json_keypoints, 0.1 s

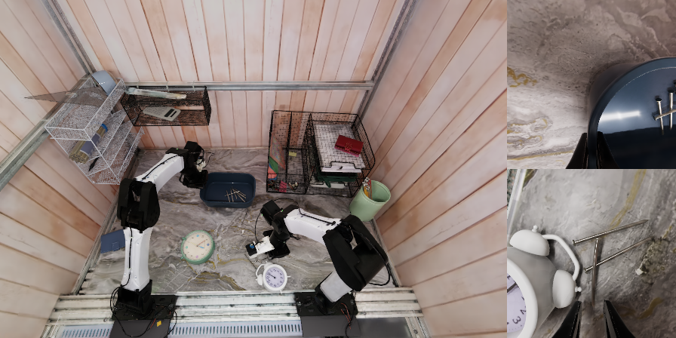R 160 -122 25, -21 28 -94, 93 36 -10, 20. L 461 161 55, 12 -19 -98, -7 -98 18, 5. Camera -119 -63 882, 63 -1 -77, -2 -100 -1
{"right": {"points": [184.9, -155.7, 137.1, 140.8, -129.6, 26.7, 178.4, -115.2, 22.6]}, "left": {"points": [446.6, 183.5, 171.8, 459.8, 148.6, 57.0, 461.4, 173.6, 52.5]}}

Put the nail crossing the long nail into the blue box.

{"right": {"points": [184.7, -153.3, 128.5, 141.4, -126.7, 17.9, 179.6, -112.1, 14.0]}, "left": {"points": [445.8, 182.0, 168.3, 458.2, 151.4, 52.5, 459.2, 171.1, 49.1]}}
